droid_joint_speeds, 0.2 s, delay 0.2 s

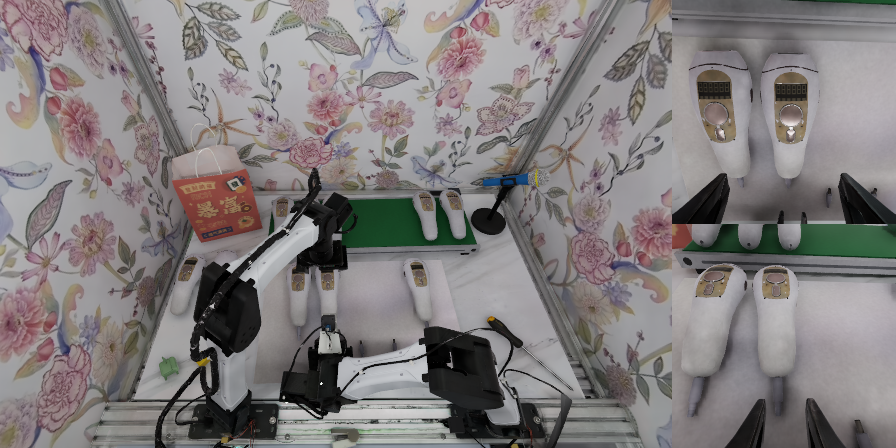R joints 85 120 78 -40 61 79, 178 78 65, 88 -2 -48, 1 -100 4, 29. L joints -34 109 101 -75 -3 -36, 327 101 144, 12 -1 -99, 6 -100 2, 78. Camera -136 62 875, 64 1 -76, 0 -100 -1

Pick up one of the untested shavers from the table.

[0.00, 0.02, 0.02, -0.03, 0.03, 0.03, 0.68, 0.35, -0.21, -0.35, 0.15, 0.04, 0.37, 0.16]
